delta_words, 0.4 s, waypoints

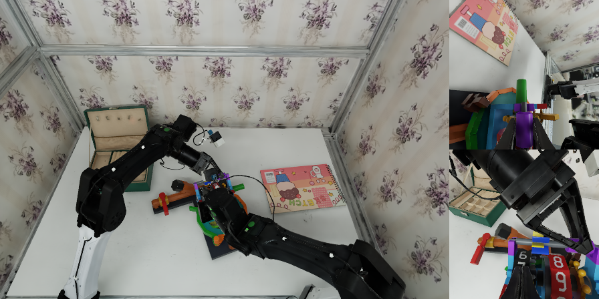R -47 687 413, -43 44 79, 89 9 44, 0. L -6 692 484, 84 46 -27, 22 -76 -61, 17. Camera 867, 1 76 65, 100 -2 0

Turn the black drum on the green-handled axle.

R left 2 down 5 away 4 tipnear 1 tipright 2 L right 0 close 17
